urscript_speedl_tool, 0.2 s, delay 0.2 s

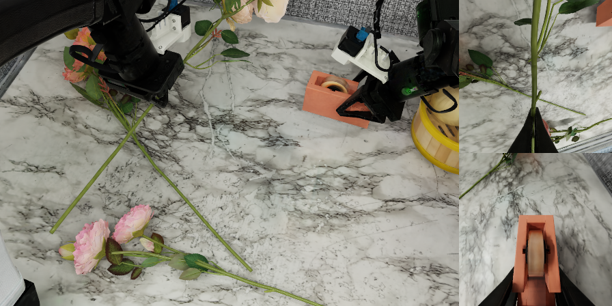R 196 650 592, -66 70 26, 38 2 93, 43. L -104 581 531, 21 97 15, 87 -12 -47, 2. Camera 711, 0 80 60, 100 0 0

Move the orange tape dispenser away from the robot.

speedl(in_tool([-0.028, 0.001, 0.029, 0.00, 0.00, 0.00]), a=5) # right
rq_move(255) # right
speedl(in_tool([0.000, 0.000, 0.000, 0.00, 0.00, 0.00]), a=5) # left
rq_move(255) # left
